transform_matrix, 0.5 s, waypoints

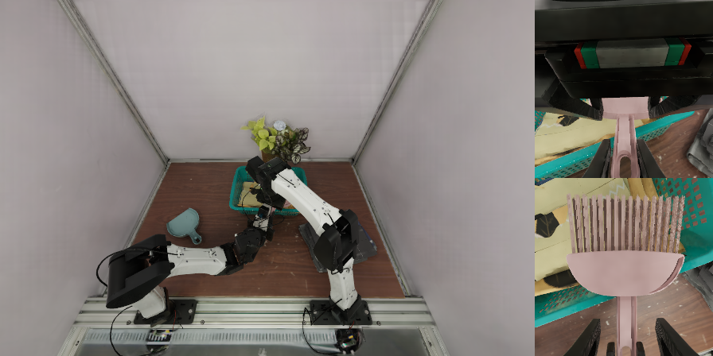R 341 -80 176, 22 -10 -97, -41 -91 0, 49. L 303 -63 160, 90 -41 -15, -42 -91 -5, 21. Camera -54 -64 798, 65 1 -76, 0 -100 -1
right matrix: 0.882 -0.414 0.223 0.341 -0.403 -0.910 -0.098 -0.080 0.244 -0.004 -0.970 0.176; gripper: 0.049
left matrix: 0.120 -0.418 0.900 0.303 -0.110 -0.907 -0.407 -0.063 0.987 -0.050 -0.154 0.160; gripper: 0.021

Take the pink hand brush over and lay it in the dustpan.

right matrix: 0.880 -0.349 0.323 0.349 -0.341 -0.936 -0.085 -0.113 0.332 -0.035 -0.943 0.208; gripper: 0.050
left matrix: 0.133 -0.304 0.943 0.272 -0.050 -0.953 -0.300 -0.014 0.990 -0.008 -0.142 0.161; gripper: 0.000
